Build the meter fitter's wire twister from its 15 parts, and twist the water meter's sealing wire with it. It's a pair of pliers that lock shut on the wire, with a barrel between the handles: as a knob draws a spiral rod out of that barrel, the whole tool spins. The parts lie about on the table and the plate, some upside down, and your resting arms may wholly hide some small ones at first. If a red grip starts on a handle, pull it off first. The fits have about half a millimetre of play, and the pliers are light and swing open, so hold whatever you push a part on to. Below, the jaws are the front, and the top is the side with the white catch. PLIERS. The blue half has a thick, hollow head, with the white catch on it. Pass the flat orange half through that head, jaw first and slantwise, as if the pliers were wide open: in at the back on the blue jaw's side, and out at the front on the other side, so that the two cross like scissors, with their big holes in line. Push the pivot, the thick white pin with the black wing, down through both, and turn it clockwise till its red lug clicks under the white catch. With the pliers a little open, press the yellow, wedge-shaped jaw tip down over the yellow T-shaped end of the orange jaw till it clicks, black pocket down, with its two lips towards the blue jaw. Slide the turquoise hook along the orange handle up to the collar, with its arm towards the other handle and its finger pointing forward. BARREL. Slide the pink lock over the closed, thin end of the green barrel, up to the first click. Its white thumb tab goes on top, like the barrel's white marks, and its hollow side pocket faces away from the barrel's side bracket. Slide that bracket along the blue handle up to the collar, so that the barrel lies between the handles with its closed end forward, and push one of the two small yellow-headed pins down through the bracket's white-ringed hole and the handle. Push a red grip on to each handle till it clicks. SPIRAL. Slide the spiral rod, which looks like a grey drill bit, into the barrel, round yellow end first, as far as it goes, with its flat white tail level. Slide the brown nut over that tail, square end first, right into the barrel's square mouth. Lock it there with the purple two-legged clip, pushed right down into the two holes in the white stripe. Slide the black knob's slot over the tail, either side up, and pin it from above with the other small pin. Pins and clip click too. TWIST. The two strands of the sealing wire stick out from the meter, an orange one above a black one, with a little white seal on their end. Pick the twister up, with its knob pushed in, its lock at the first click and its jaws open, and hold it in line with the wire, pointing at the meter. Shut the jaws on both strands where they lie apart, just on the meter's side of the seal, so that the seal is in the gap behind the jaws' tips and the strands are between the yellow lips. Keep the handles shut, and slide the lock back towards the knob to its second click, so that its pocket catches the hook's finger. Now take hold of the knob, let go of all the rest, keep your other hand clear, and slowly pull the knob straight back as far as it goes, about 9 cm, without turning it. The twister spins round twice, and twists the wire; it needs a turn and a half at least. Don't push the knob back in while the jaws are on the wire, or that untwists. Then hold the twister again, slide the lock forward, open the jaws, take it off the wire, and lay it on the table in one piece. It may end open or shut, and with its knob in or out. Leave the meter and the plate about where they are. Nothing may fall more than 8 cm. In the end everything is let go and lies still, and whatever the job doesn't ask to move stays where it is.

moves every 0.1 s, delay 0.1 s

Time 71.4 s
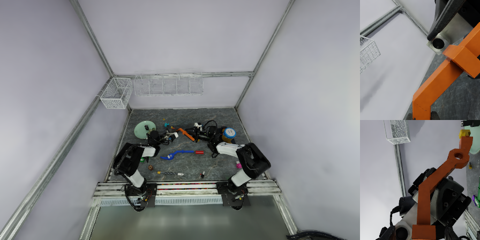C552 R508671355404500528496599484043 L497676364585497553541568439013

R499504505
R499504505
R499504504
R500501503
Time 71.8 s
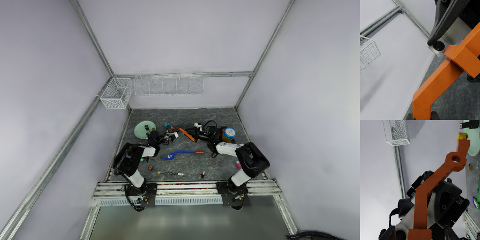C552 R508673356404501529496598483043 L497676364585497553541568439013

hold
R500498500
hold
hold
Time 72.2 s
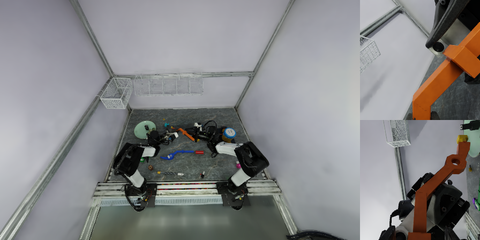C552 R508672357404500529495598483043 L497676364585497553541568439013

hold
hold
R500501499500499500460
R500501500500499500460
R500501500500499500477
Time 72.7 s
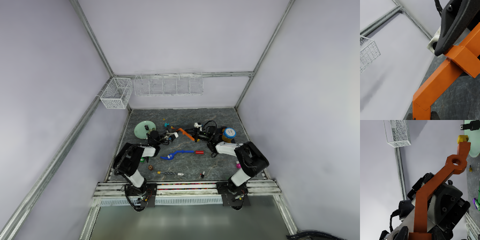C552 R508672357404500529495598483017 L497675364585497553541568440013

R500500500500499500483
R500500500500499500483
R500500500500499500483
hold
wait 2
